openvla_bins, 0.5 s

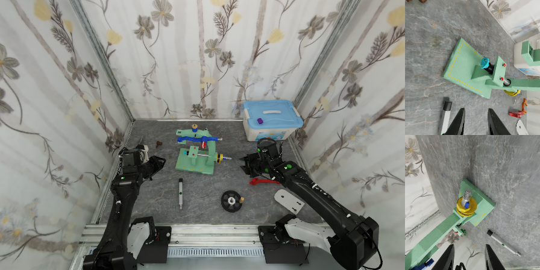R 192 134 796, -46 4 89, 13 99 2, 34. L -197 131 797, 42 -15 89, 70 -57 -43, 26. Camera 897, 0 -63 -78

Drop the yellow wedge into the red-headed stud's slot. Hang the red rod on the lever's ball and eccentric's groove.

161 144 140 85 135 131 91 104 147 135 103 126 169 70
